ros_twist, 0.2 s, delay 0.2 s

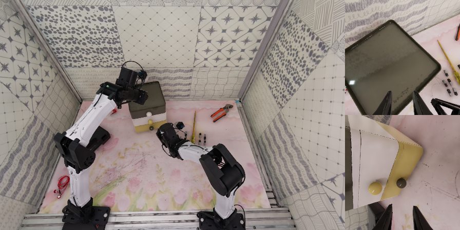R 401 -3 103, 71 40 -58, -36 -50 -79, 30. L 496 86 286, 62 -27 -73, -40 -92 0, 31. Camera -91 -79 908, 61 2 -79, 4 -100 1

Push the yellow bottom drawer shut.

right_twist: {linear: {x: 0.000, y: 0.000, z: 0.000}, angular: {x: 0.00, y: 0.00, z: 0.00}}
right_gripper: {position: 0.030}
left_twist: {linear: {x: -0.001, y: 0.001, z: 0.003}, angular: {x: 0.00, y: 0.00, z: 0.00}}
left_gripper: {position: 0.032}
